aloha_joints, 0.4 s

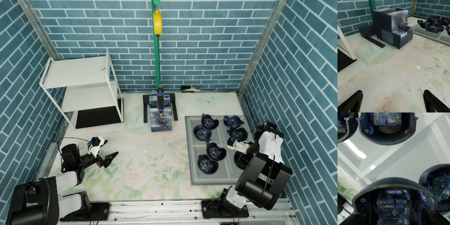R joints -36 80 55 -64 -5 -88, 190 -422 95, 5 8 -100, 79 -61 -1, 76. L joints 13 69 7 32 55 25, 267 225 102, 67 -68 -29, -71 -70 1, 89. Camera -148 -47 896, 62 -2 -78, -2 -100 1
[0.229, 1.203, 0.123, 0.559, 0.956, 0.431, 0.97, -0.620, 1.401, 0.952, -1.117, -0.092, -1.535, 0.82]

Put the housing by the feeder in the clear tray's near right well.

[0.229, 1.203, 0.123, 0.559, 0.956, 0.431, 0.98, -0.626, 1.421, 0.905, -1.052, -0.091, -1.541, 0.70]
